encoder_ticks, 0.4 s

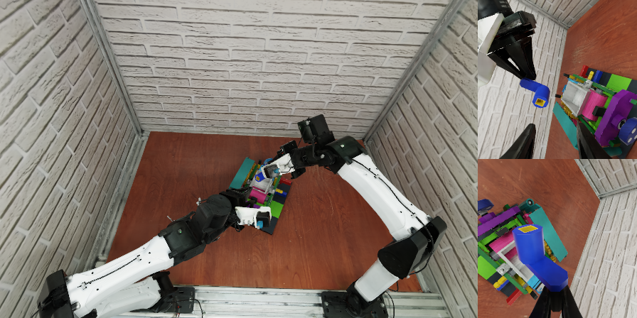R joints 31 97 103 -57 -22 -90, 348 -28 295, 31 62 -72, 67 40 62, 13. L joints -54 55 43 -6 -13 59, 236 47 280, 73 -61 -31, -51 -17 -85, 42. Camera -111 93 905, 61 -2 -79, 2 -100 4
2399,3155,3223,1404,1803,1020,13,1438,2677,2539,1975,1897,2718,42

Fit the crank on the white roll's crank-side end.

2428,3166,3266,1320,1823,984,0,1440,2697,2533,2021,1903,2784,42
